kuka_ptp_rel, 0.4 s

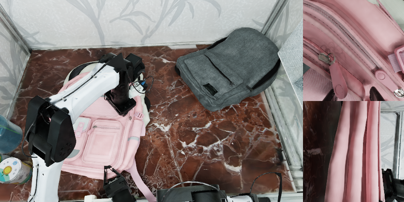R joints 92 128 47 66 63 -77, 135 122 69, 88 46 -12, 11 7 99, 42. L joints -34 128 112 -80 -5 17, 347 90 90, -4 13 -99, -78 -62 -5, 39. Camera -7 -26 789, 48 0 -87, -4 -100 -2

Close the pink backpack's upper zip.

R: PTP_REL {A1 -0.01, A2 0.10, A3 0.21, A4 -0.10, A5 -0.01, A6 -0.01}
R: GRIP(0.6)
L: PTP_REL {A1 -0.55, A2 -5.21, A3 -8.25, A4 8.40, A5 -1.57, A6 15.24}
L: GRIP(39.0)
